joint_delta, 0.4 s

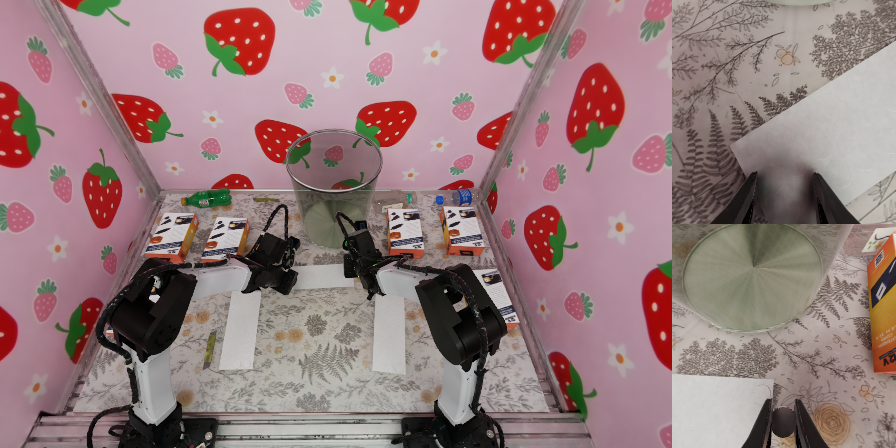R joints 27 107 59 -1 14 18, 428 -123 62, 68 9 -73, 10 -99 -4, 18. L joints -30 113 65 -11 0 0, 392 81 19, 44 -25 -86, -49 -87 0, 42. Camera -116 -57 885, 63 0 -77, -1 -100 0

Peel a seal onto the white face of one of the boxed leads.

R315527633404383346495 L499504496493500499500
